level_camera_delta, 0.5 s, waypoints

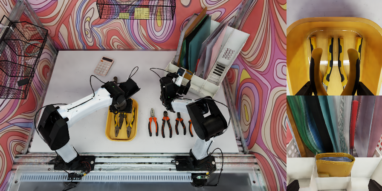R 215 809 544, 57 22 79, 81 -2 -58, 90. L -110 828 363, 0 98 17, 100 1 -5, 57. Camera 933, 0 88 47, 100 0 0

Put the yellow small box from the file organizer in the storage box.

R509517520500505500501 L500548501501500501460
